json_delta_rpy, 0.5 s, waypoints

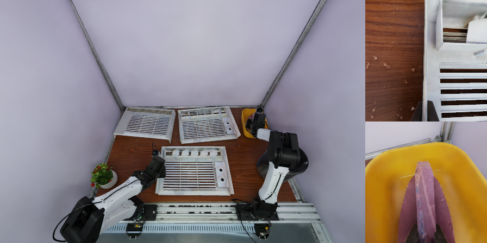R 539 -430 70, 75 -32 -58, -37 -93 3, 18. L 223 205 40, 58 -9 -81, -1 -99 10, 5. Camera -112 53 891, 63 2 -78, 0 -100 -2

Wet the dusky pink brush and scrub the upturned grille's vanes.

{"right": {"position": {"x": 0.4, "y": -0.5, "z": 0.4}, "rotation": {"roll": -0.1, "pitch": -0.2, "yaw": -0.1}, "grip": 0.45}, "left": {"grip": 0.00}}
